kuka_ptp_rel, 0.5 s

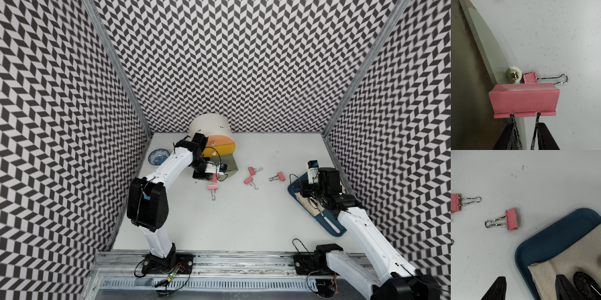R joints 6 55 39 -28 0 0, 294 -278 150, 69 7 -72, 9 -100 0, 46. L joints -18 102 86 -63 14 79, 343 154 130, 9 -29 -95, -98 12 -12, 20. Camera -103 64 880, 63 1 -78, 1 -100 -1

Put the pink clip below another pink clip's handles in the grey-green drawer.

R: PTP_REL {A1 0.01, A2 0.11, A3 -0.02, A4 -0.32, A5 0.09, A6 0.09}
R: GRIP(46.2)
L: PTP_REL {A1 -1.47, A2 10.65, A3 16.29, A4 -3.91, A5 -2.51, A6 -5.70}
L: GRIP(4.9)
